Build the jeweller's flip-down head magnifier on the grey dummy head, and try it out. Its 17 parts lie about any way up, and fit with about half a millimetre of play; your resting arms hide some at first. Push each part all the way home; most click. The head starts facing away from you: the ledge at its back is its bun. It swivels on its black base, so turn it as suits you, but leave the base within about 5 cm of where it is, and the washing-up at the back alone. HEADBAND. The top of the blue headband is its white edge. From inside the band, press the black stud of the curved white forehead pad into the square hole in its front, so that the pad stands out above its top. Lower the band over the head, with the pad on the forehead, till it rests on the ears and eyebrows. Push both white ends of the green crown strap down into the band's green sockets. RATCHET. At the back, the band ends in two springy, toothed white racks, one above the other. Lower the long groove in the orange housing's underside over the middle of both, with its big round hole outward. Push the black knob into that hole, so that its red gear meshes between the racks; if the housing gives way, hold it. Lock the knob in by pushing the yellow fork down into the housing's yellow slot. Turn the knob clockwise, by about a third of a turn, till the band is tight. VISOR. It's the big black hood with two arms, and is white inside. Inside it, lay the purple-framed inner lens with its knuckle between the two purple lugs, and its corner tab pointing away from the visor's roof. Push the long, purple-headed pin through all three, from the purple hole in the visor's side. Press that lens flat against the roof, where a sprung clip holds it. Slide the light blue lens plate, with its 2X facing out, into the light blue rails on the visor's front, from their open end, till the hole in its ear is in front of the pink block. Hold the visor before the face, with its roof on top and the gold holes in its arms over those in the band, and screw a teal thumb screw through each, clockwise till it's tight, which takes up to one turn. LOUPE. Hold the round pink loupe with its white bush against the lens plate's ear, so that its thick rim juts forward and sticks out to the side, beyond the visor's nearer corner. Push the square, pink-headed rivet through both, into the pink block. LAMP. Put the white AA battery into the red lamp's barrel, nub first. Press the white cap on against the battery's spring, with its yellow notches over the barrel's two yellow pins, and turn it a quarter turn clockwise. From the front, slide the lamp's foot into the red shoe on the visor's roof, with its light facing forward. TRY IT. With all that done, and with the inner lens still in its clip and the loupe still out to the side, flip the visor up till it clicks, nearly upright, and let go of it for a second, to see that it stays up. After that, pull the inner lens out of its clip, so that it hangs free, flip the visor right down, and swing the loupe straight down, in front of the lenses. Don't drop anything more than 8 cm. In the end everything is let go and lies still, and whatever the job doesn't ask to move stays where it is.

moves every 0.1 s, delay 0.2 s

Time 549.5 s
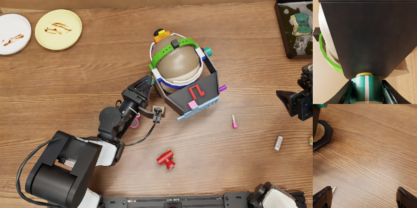C571 R586670320465564568589500545066 L490684334551501586500600499028

hold
hold
hold
L500500498500499499540
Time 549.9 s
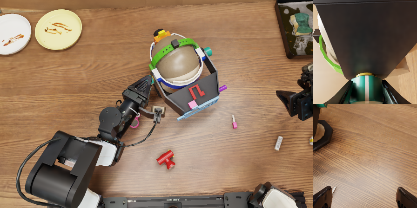C571 R586670320465564568589500545066 L490684334551501586497600500028

L500499498500499498540
L500499499499498498530
L498500499
L497500500
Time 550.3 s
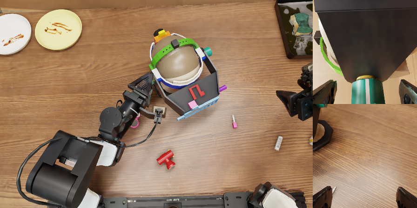C571 R586670320465564568589500545066 L490684333552501586497600501065

L496500500
L497500499
L498500498488505483500
L498500497478510467500
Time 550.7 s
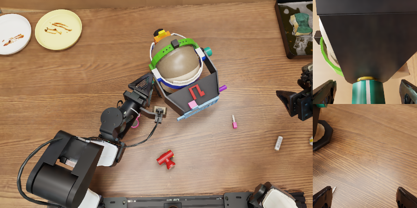C571 R586670320465564568589500545066 L490684333551501586498600500066

L500499496468515455500
L501498495462517449500
L504497494458519448500
L506496494456520448500
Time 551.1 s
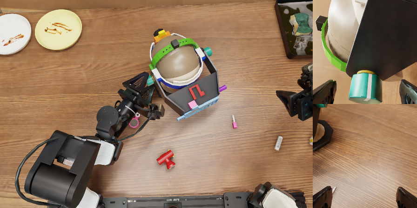C571 R586670320465564568589500545066 L489685333554502584521596484066

L506494495454520449500
L506496495451521451500
L505500495447521453500
L504501494445521455500
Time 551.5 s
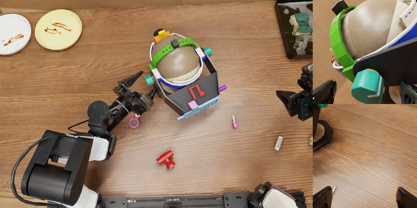C571 R586670320465564568589500545066 L489684332569502573561553441066

L504500493444519457500
L503500494443517459500
L503500495442513461500
L501500497441509462500
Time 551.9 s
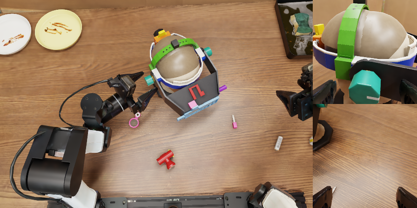C571 R586670320465564568589500545066 L490684331580502559559486421066

L500500498441506463500
L499500500440504463500
L498500502440503463500
L498500503440502463500
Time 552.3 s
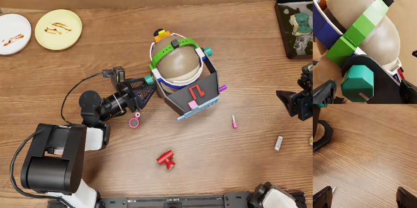C571 R586670320465564568589500545066 L491683330585501553536425444066

L497500503457502474500
L497498503475501484500
L497498503489501493500
L497498503496501497500
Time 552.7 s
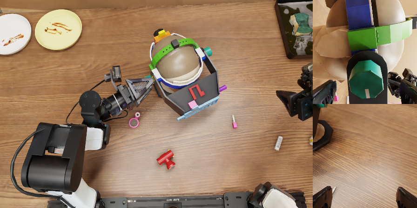C571 R586670320465564568589500545066 L491683330586501552506401492066

L497498503
L497498503
L498499502
hold
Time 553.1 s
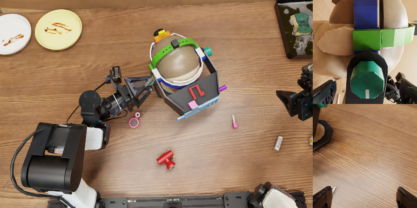C571 R586670320465564568589500545066 L490683330586500552501400499066

hold
hold
hold
hold
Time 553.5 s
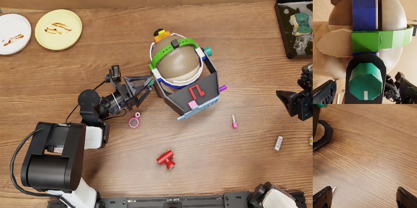C571 R586670320465564568589500545066 L490683330586500551501400499066

L501500502
L502500502
L502500502501501500494
L502500501500500500494
L502500500500500500488
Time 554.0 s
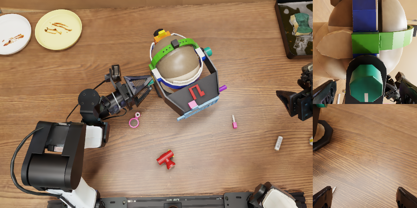C571 R586670320465564568589500545066 L490683331586500551501400499066

L502499499501500500488
L502499499501500500488
L501500499500500500488
L500500500500500500488
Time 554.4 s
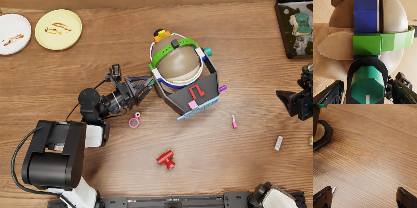C571 R586670320465564568589500545066 L490683331586500551501400498049

L500500500500500500488
L500500499500500500488
L500500500500500500488
L500500500500500500488
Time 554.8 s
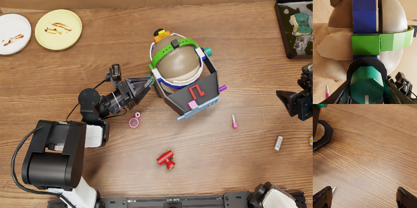C571 R586670320465564568589500545066 L490683331586500551501400498031

L500500500500500500488
L500500500500500500494
L500500500500500500494
L500500500500500500494
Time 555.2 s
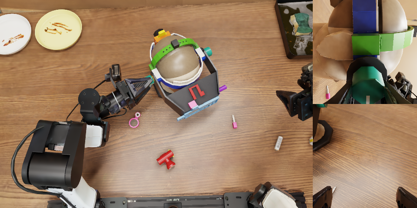C571 R586670320465564568589500545066 L490683331586500551501400498028

L500500500500500500504
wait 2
L500500500517500510500
L501500500533500520500
L501500500547500528500
L501499500554499531500
